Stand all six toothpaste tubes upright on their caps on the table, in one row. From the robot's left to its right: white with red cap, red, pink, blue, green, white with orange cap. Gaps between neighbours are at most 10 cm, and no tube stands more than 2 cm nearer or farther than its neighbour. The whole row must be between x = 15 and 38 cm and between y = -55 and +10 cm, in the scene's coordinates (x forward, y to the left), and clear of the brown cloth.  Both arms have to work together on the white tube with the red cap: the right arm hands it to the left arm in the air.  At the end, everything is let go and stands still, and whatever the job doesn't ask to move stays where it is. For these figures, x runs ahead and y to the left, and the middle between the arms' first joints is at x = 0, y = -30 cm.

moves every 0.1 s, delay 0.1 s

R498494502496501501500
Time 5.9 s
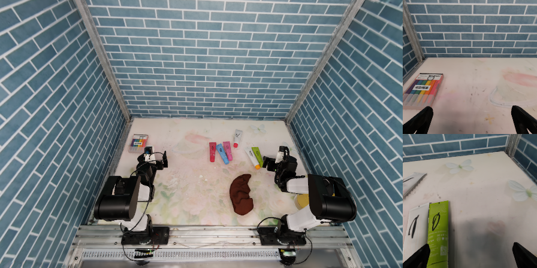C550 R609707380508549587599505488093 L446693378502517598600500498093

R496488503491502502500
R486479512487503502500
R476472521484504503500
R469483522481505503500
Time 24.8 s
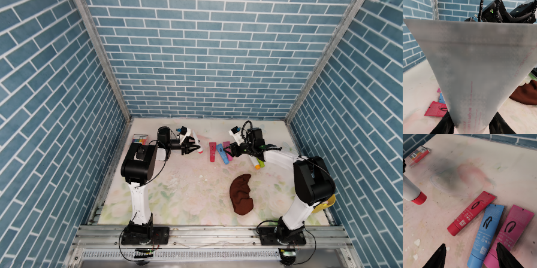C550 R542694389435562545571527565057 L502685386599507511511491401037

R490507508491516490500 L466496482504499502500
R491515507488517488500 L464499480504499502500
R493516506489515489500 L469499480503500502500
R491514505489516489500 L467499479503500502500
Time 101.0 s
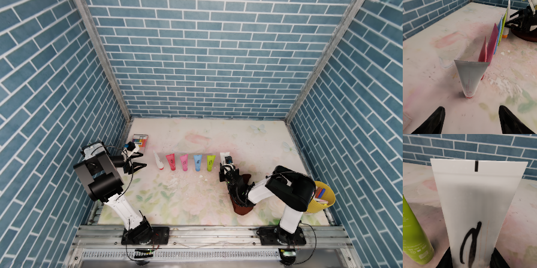C550 R538704370483527595598494520037 L434689363580547538544497410063

R495478506511501508500
R496479505508500507500
R496479505507500506500
R496479505507501507500
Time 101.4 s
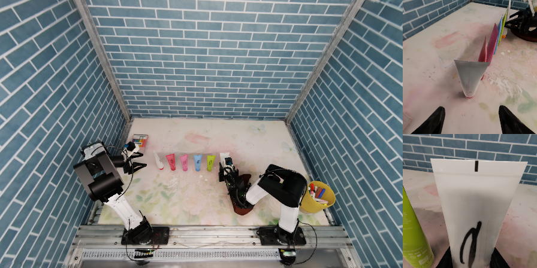C550 R537704370482523596598494519037 L434689363580547538544497410063

R496479505507501507500
R496481505506501507500
R496483505505501506500
R497487504504501504500
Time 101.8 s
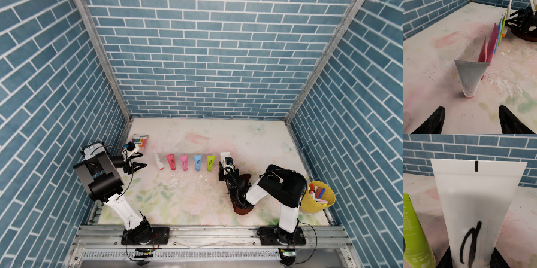C550 R537702370482520596598496519037 L434689363580547538544497410063

R498490503503501503500
R499494502
R499498501
hold
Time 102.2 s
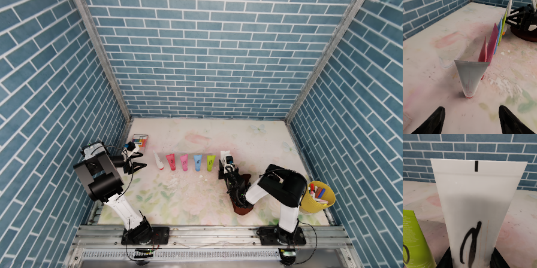C550 R536699371482516597598498518037 L434689363580547538544497410063

hold
hold
hold
R500507499499499498509
R499513499499499496500
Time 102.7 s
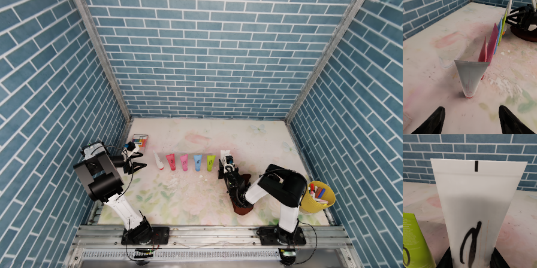C550 R536699371482516597598498518037 L434689363580547538544497410063

R499517499499499497500
R499518499
R499513499
R499508499
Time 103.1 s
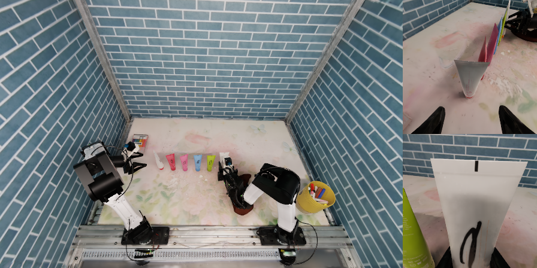C550 R536704371483517597598496518038 L434689363580547538544497410063

R499507499
R499508499
R500508498
R500508498498499498500
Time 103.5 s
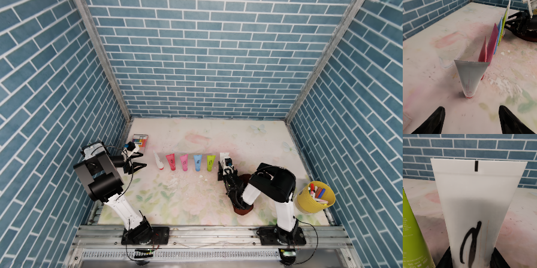C550 R536704371483515597598497518038 L434689363580547538544497410063

R500507498498499497527
R500505498498499497527
R500504498498499497515
R500502498498499498500
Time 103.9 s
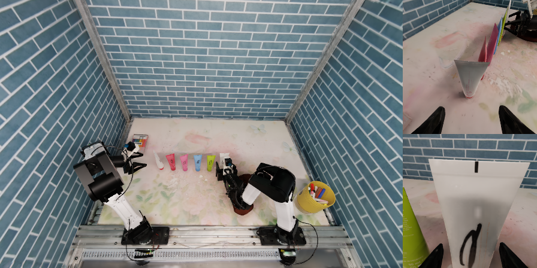C550 R536704371482515597598497518063 L434689363580547538544497410063

R501500495497499498500
R502498491496499498500
R503493485494499498500
R506492480493500498500
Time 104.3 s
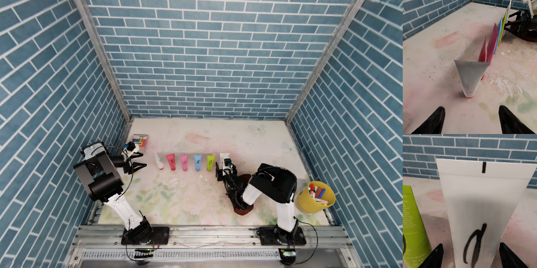C550 R535703370481517597598496520063 L434689363580547538544497410063

R509492475490501497500
R512494471488501496500
R514494470486502494500
R516495470485502493500
